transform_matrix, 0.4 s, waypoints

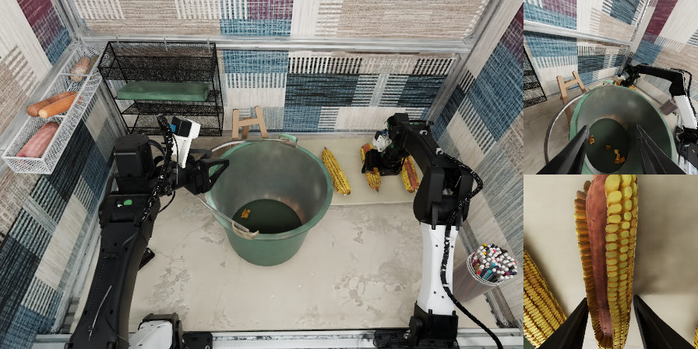R 530 -311 35, 21 17 -96, -5 -98 -18, 61. L 315 183 353, 63 -74 -24, -70 -67 26, 59. Camera -147 94 885, 62 -2 -79, -2 -100 1
right matrix: 0.977 -0.048 0.209 0.530 -0.085 -0.982 0.169 -0.311 0.197 -0.183 -0.963 0.035; gripper: 0.061
left matrix: 0.352 -0.696 0.626 0.315 -0.004 -0.670 -0.742 0.183 0.936 0.259 -0.238 0.353; gripper: 0.059

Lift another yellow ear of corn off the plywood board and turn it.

right matrix: 0.977 -0.051 0.207 0.530 -0.085 -0.983 0.162 -0.311 0.195 -0.176 -0.965 0.035; gripper: 0.056
left matrix: 0.351 -0.697 0.625 0.315 -0.004 -0.669 -0.744 0.183 0.936 0.259 -0.238 0.353
